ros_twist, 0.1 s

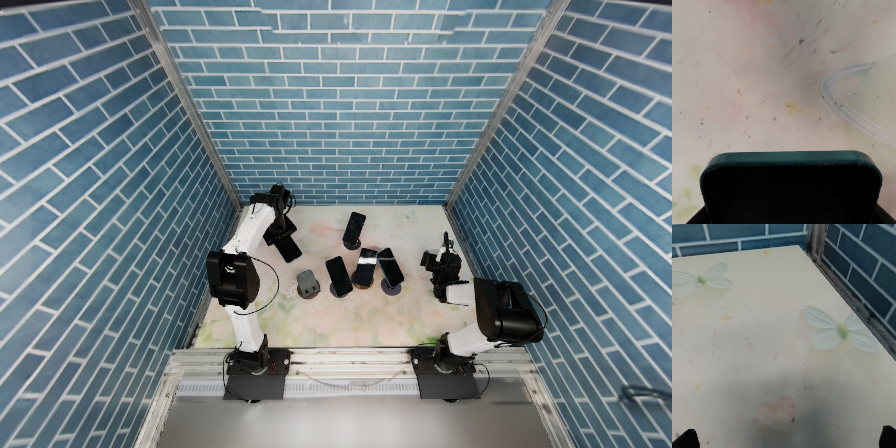R 372 -387 82, 86 -31 -41, -31 -95 6, 93. L 399 266 175, 19 9 -98, 58 -81 4, 71. Camera -115 51 871, 64 -1 -77, -1 -100 0

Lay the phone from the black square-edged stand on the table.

right_twist: {linear: {x: 0.000, y: 0.000, z: 0.000}, angular: {x: 0.00, y: 0.00, z: 0.00}}
right_gripper: {position: 0.093}
left_twist: {linear: {x: 0.041, y: 0.022, z: -0.271}, angular: {x: -0.08, y: 0.17, z: 0.02}}
left_gripper: {position: 0.058}
